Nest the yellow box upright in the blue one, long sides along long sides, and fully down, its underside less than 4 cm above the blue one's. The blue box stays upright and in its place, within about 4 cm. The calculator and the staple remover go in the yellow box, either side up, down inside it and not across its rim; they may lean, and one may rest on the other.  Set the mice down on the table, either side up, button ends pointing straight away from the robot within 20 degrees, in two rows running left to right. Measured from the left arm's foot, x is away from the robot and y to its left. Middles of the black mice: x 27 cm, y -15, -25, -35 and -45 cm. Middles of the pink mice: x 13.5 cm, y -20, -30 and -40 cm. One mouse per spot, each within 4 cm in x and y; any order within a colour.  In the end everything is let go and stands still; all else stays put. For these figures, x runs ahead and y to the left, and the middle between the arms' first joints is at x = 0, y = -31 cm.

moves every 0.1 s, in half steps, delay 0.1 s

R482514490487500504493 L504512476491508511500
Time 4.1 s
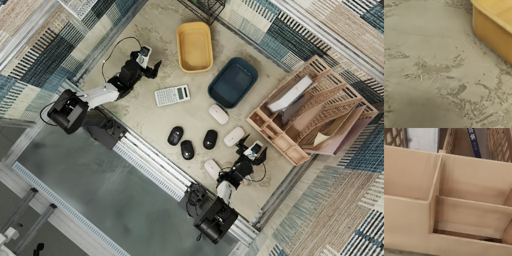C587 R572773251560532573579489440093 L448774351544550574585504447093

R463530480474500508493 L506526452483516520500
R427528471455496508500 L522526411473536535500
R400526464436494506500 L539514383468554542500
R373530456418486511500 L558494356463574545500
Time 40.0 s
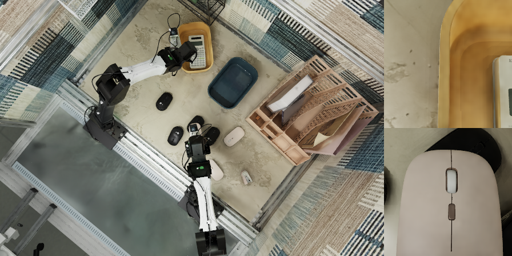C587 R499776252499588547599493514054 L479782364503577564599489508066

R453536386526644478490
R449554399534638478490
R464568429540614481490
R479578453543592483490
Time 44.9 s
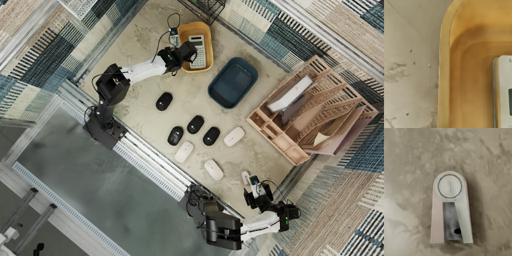C587 R564776200483589542592499540070 L479782364503577564599489508066

hold
L500500500500500500481
L500500500500500500481
L500500500500500500489
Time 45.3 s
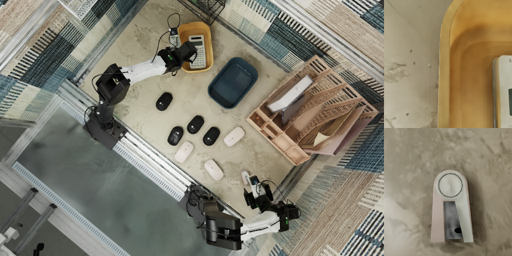C587 R564776200483589542592499540070 L479782364503577564599489508052

hold
hold
hold
L500500500500500500477
L500500500500500500477
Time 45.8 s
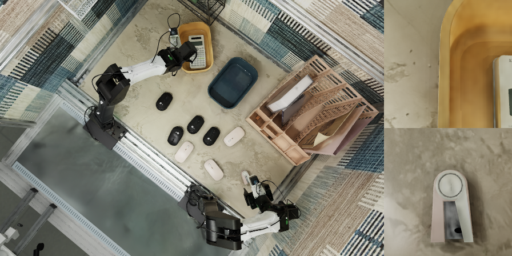C587 R564776200483589542592499540070 L479782364503577564599489508042

L500500500500500500464
L500500500500500500475
L500500500500500500491
hold
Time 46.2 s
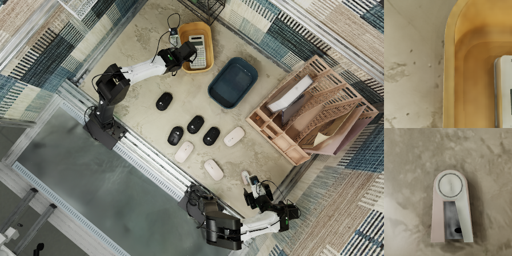C587 R564776200483589542592499540070 L479782364503577564599489508005

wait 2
L497492494
L493486487501500499496
L480472477500502503496
L469458469497500506496
L472410471497502506496
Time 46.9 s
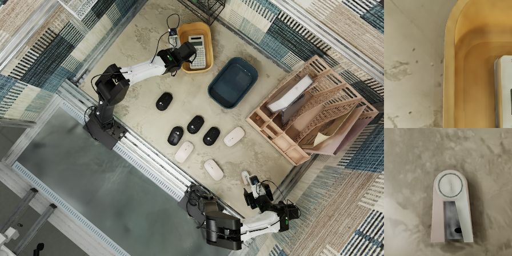C587 R564776200483589542592499540070 L477782363503577564599489509005

L480366477
L503332477501506499496
L530306479506510489496
L564326460507524482496
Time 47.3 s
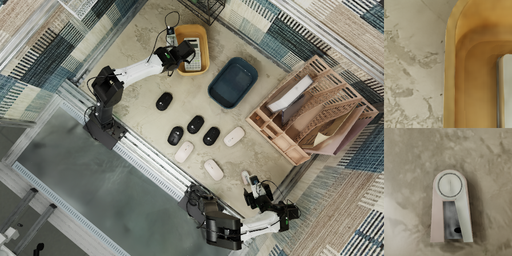C587 R564776200483589542592499540070 L474772359497580559600498508005

L580360436504534479496
L598412415499548484496
L615442406496556487496
L634450414500560486496
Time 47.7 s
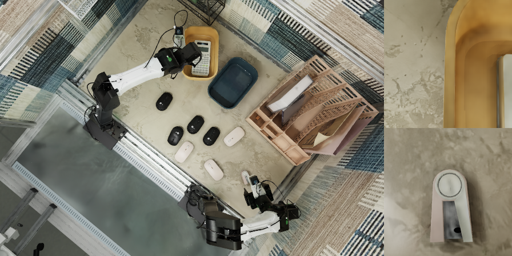C587 R564776200483589542592499540070 L486760349510581558599494491005

L648452425503560483496
L659460439504560482496
L663462449506562480496
L660458463510560479496
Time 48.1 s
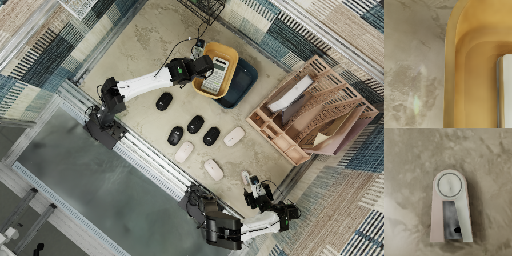C587 R564776200483589542592499540070 L505759337526583549592493463005

L659448470513556476496
L623458491513542476496
L588474504511528480496
L549474508509516483496
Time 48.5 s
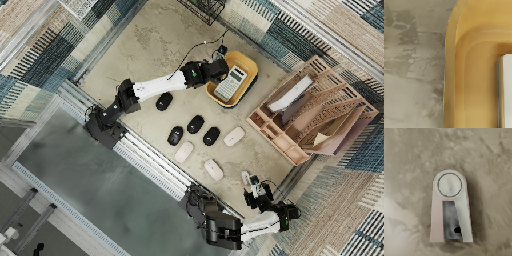C587 R564776200483589542592499540070 L523761333539581544581492443005

L538462507509510483496
L535448507507508479496
L535442507506506477496
L535442507506504477496
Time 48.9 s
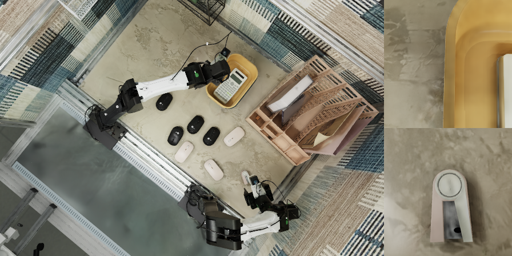C587 R564776200483589542592499540070 L525765332539582542578495437005

L534442506506504477496
L531446506506502477496
L524456504504502482496
L514468503503500489496
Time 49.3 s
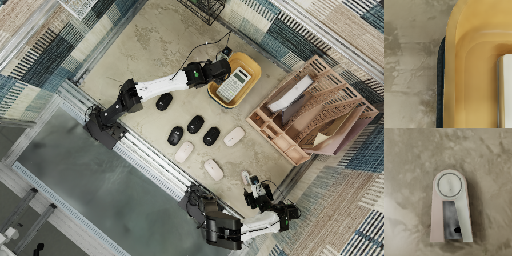C587 R564776200483589542592499540070 L528762333543580542577492436005

L506474503501500493496
L501478501
L499486499
L496490499
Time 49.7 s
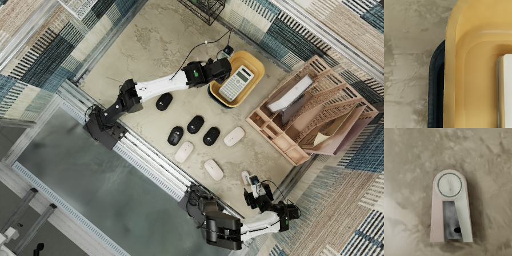C587 R564776200483589542592499540070 L530759333547577543576489436005

L496490499
L494492500
L496492499
L496492499
L496492499
L496494499
L496498499
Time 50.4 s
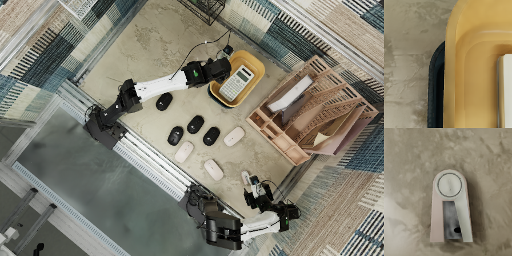C587 R564776200483589542592499540070 L530758333548576543576489436005

L496504499
L497508500
L497508500
L497510500
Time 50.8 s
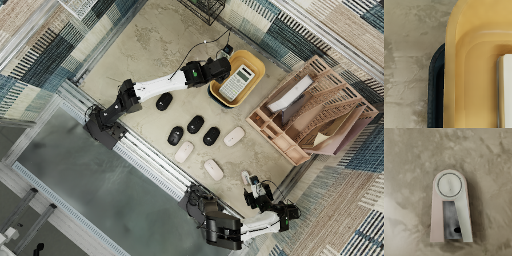C587 R564776200483589542592499540070 L530757333548576543576488436005

L497508500
L500506500
L500508500
R501528516501498496500 L494512506500496500496
R504556533503496492500 L490514513501492499496
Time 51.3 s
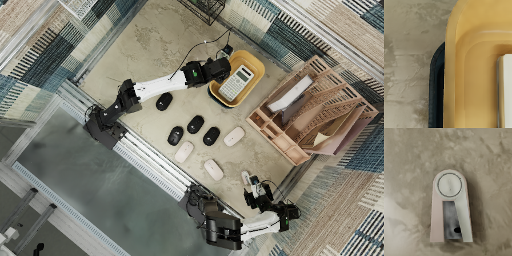C587 R564777200483589542592499540070 L530758333548577543576489436005

R494574542503494494500 L493530510501492496496
R491574545503494497500 L498532513503492492496
R495558535 L503530514504492490496
R498544527503502497500 L507526516504494490496
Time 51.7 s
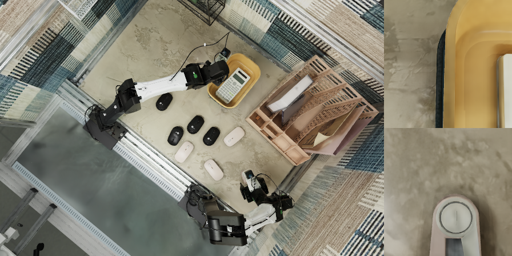C587 R561787205481589541590499544070 L527766332545579542577490437005

R500534520 L511516514506496492496
R498528518 L508514511504498496496
R496524516 L508506511504498496496
R493520515 L508502511504498496496
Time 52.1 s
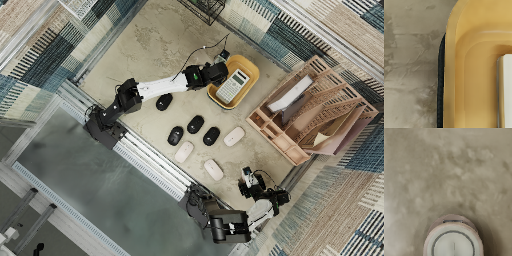C587 R560792208482589541590499543070 L527769332546578542577489437005

R494516511501500501479 L507504510
R493514510501500501479 L504506510
R493510507501500501460 L504506510
R494504506501500501471 L504506510
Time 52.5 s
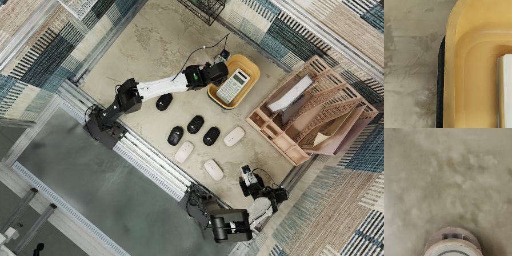C587 R560795209482589541590499543043 L528769332546578543577489437005

R494502503501500501485 L503504509
R496502501501500501486 L503504509
R490488501501500504486 L501504507
R483476503501500507490 L500506506
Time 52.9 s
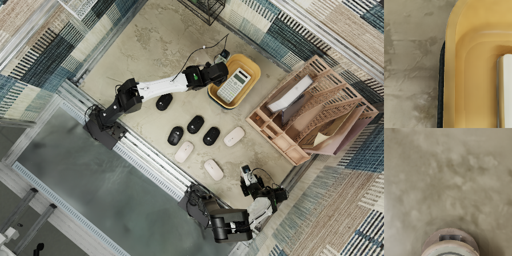C587 R560795209482589541590499543035 L529769333547577544577488437005

R482442501500498508490 L499508504
R484408501 L499508504
R496380504501498499490 L499508501
R494372503503498497490 L499508501
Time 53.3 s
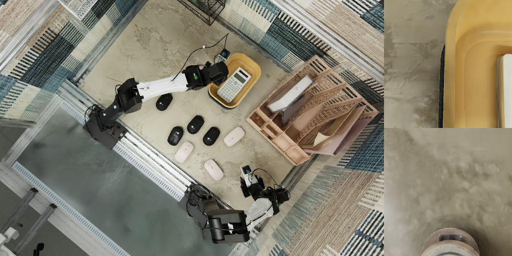C587 R559788209480589541591501543035 L529769334547576544577488437005

R493402499501500501490 L499508499
R496434496500500503490 L499508499
R494464494 L499508499
R493478496 L499508499
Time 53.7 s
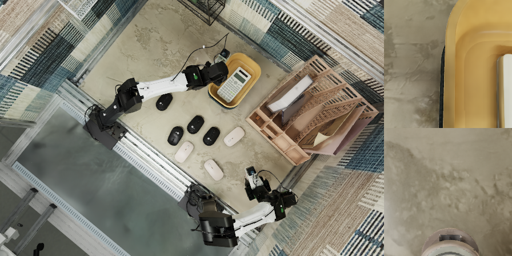C587 R561775209483589541590498543035 L529769334547576544577489437005

R494484497 L499508499
R497486497 L499508499
R499486499 L499508499
R501488499 L499508499
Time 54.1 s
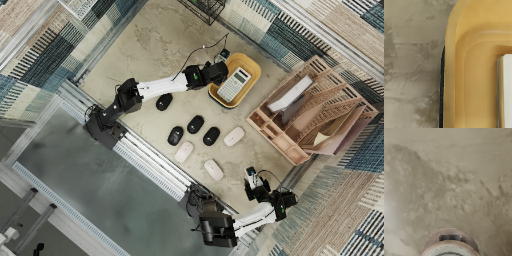C587 R560774209481589541591500542035 L529769334547576544577489437005

R501488499 L499508499
R501492499 L499508499
R500494500 L499508499
R500496500 L499508499
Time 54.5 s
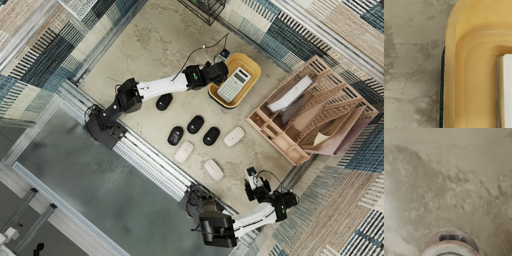C587 R560773209481589541590500543035 L529769334547576544577489437005

L500506500
hold
hold
hold
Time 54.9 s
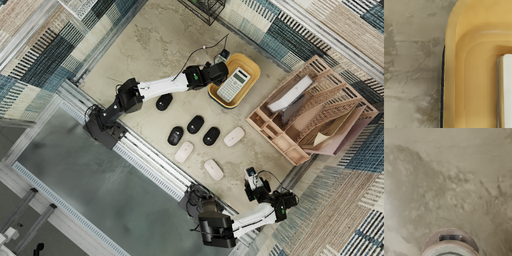C587 R560772209481589541590499543035 L528770334546577544577489438005

L500496500
L500496500
L503500500
L506506500500500497496
L504522501
L504536501
L503540500
L503532500500500500496
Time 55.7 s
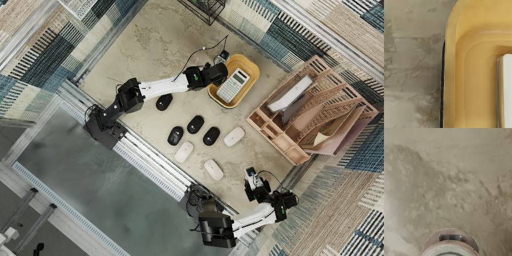C587 R560772209481589541590499543035 L528774334546577544577489438005

L503518500
L501516499
L501514499500500500518
L499512499499500501518
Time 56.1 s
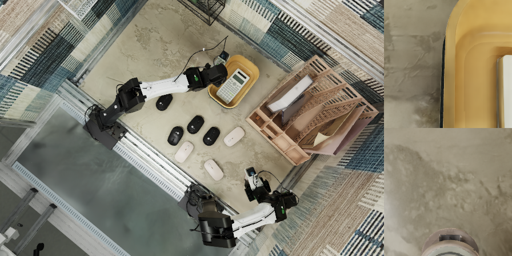C587 R560772209481589541590499543035 L529775334547576545577489438006

L494512497497500503533
L489516494496500510519
L485500493494500511522
L480484491496500513513
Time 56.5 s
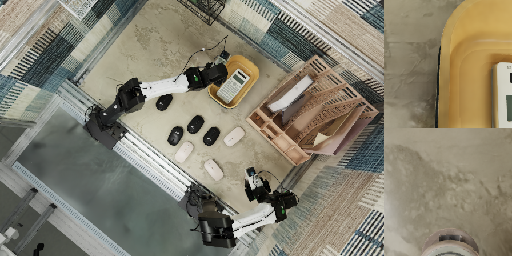C587 R560772209481589541590499543035 L530774334549575545577488438042

L476458484498506516508
L471438476500512520500
L452454451508534537500
L436468429516554551500
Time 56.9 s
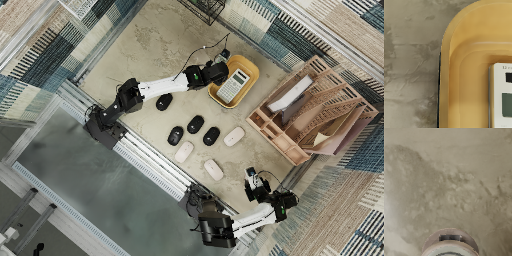C587 R560772209481589541590499543035 L529769334547577544576491436052

L413484400522580568524
L404492376525600577524
L399494366526614581513
L397494369523620581500
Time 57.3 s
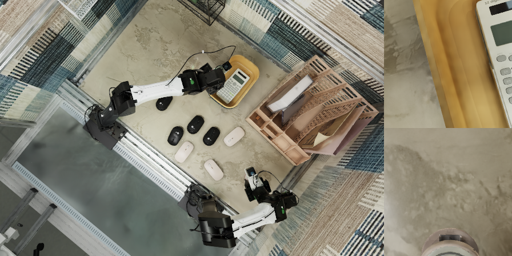C587 R560772209481589541590499543035 L520766323539583539550516415075

L394496372520626578500
L391498375518628575500
L387500373515632572500
L387496373511634568500
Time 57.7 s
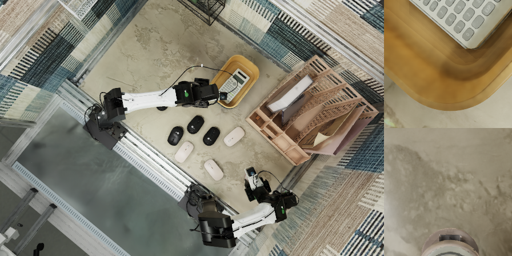C587 R560772209481589541590499543035 L509766306529591530487535407075

L387496373505636565500
L385494374502636562500
L384496376499638559500
L381496376497638557500
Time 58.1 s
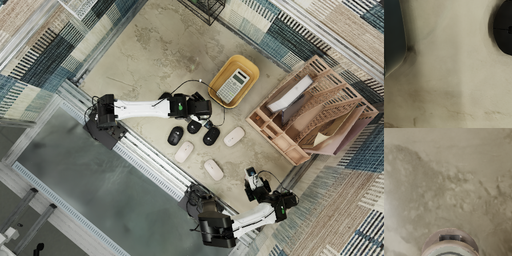C587 R560772209481589541590499543035 L499765288520596521427529438075

L384496376491640551500
L387496376488640545500
L395518384485632539500
L403540390486626534500
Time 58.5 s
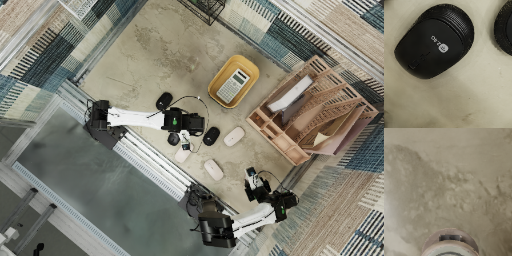C587 R560772209481589541590499543035 L490766273513598513402515489075

L413548420487598530500
L426546444490574527500
L445520467490544518500
L458504477491526514500
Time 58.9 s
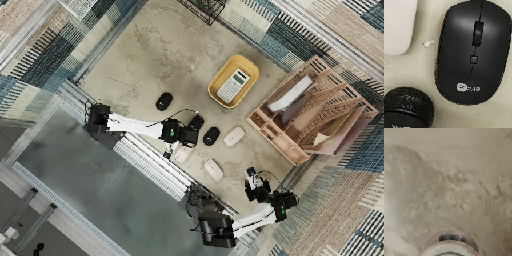C587 R560772209481589541590499543035 L481774260505600505408502538075

L462494481493516513500
L459494484493512513500
L456494484493510515500
L456494484493508515500
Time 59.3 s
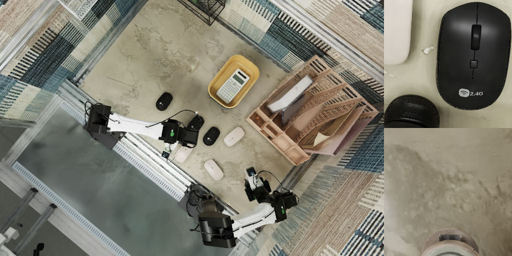C587 R560772209481589541590499543035 L481775259505600504411503546075

L459492487494506514500
L465494493496504513500
L473496498498502510500
L483500503501500507500
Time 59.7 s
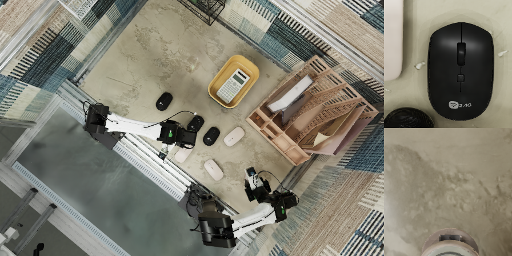C587 R560772209481589541590499543035 L477774257502600501413501549075

L491502503
L496502501
hold
hold
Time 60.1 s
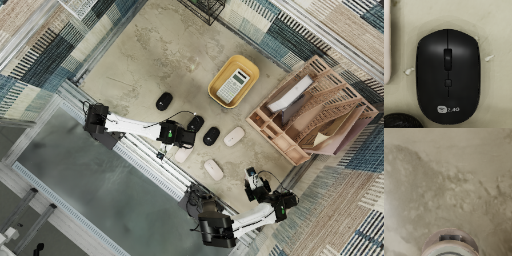C587 R560772209481589541590499543035 L475774257499600501413498549075

L504500501
L504500501
L504500501
L504500501
L504500501
L504500501
L504500501
R500482517500504500490 L514532500499500496500
R497466534499510499490 L523562497499500493500
R502446582496522493490 L517590500499500496500
R502436624496534490490 L511604500500502500500
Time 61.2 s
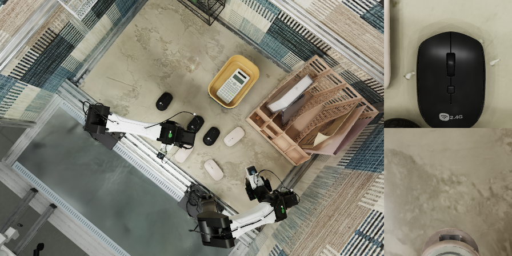C587 R561770212484590542591497541035 L475778257500600501413500549075

R496458658494550494490 L510592502
R498484670493564499490 L508574503500502503500
R497506671490574504490 L508554503
R505512674489580503490 L507546504
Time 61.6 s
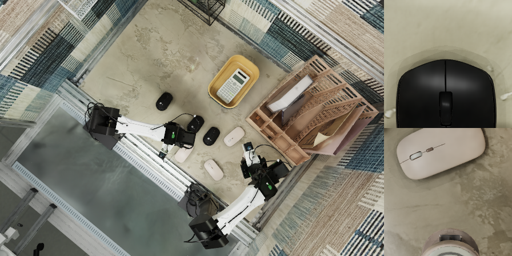C587 R555762237491591541595495531035 L475789257499600501413499549075

R510514675492584500490 L500546506
R507510675494584497490 L499544504500502506500
R505508671497582494490 L499538504500502506494
R505508671497580491490 L497534506500502506494
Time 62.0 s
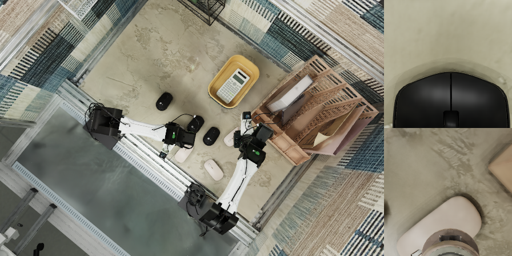C587 R550764264500593536600499502035 L476793256500600501413499549074

R503512665497578491490 L494528506501502507472
R499516658496576490490 L491524506501502507475
R496520656497574491490 L486512506501502510485
R494522657500572489490 L483502508503502511485
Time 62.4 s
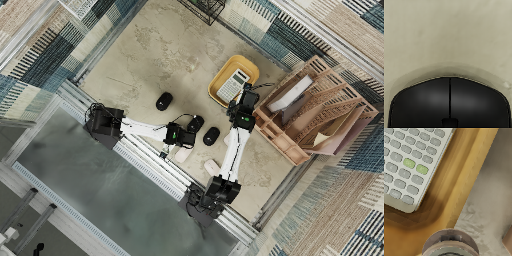C587 R547764293512593534596498472035 L476794256500600501413499549061

R499548647506564489490 L483466508501502510485
R500574629510556490490 L487430507501502507490
R505604576506542492490 L501418504500502500490
R511614543504530493490 L513416502499502493490
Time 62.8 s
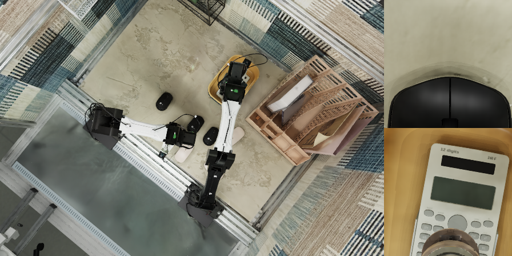C587 R544769319522591536586500448035 L474790257496600502413496549061

R514590511500520492490 L507444501
R515560513504512490490 L499472504
R515530519509508489490 L496490504
R514520517509506489490 L497492503
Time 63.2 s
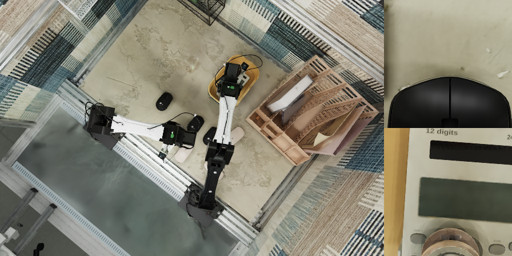C587 R544783319523592530581498442035 L476782257499600501413499549061

R510518507503506489520 L501492501
R507518496497506491520 L503492503
R506502489493506493515 L504492501
R506488480489504491500 L504492501
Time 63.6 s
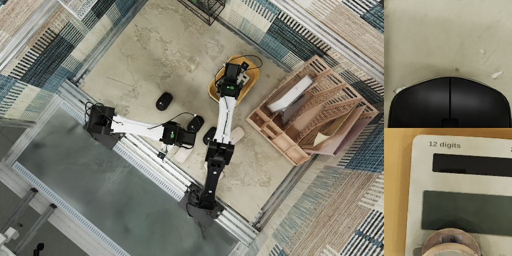C587 R544784321524591532581499441054 L475782257498600502413498550061

R506450483493504493500 L504496501
R509416494499504493500
R513412476506508494523
R513432448507512496523
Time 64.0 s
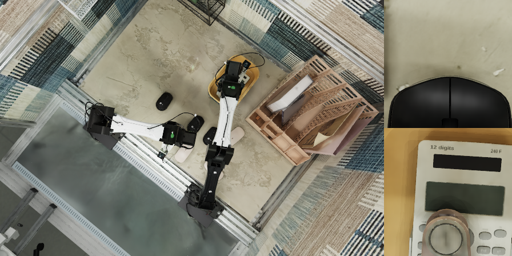C587 R544772320525591534581500441059 L475781257499600502414498551061

R507488378491516503512
R510488356496518504500
R513478347501520504500
R511476349504522504500
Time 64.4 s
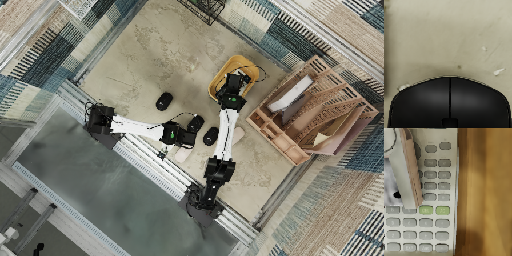C587 R543770297521595522578497437076 L476781257499600502414498551061

R507484353503520503500
R501496350499518504500
R503518360499518501500
R504538370499516501500
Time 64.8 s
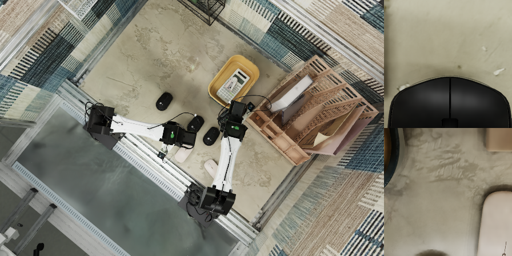C587 R542767269518597517571499430076 L476781257499600502414498551061

R501546404497512500500
R501544435499508499500
R503526477
R507514496503502494500
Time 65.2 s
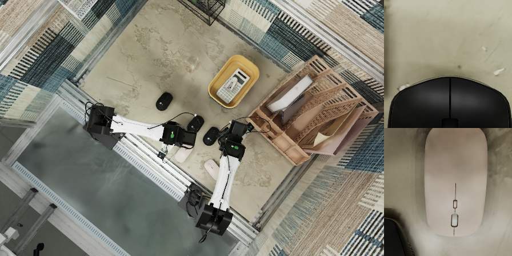C587 R540773251515598512567499426076 L476781257499600502414498551061

R513504507504502493500
R513504507503502492500
R513504504503502492500
R513504504503502492500
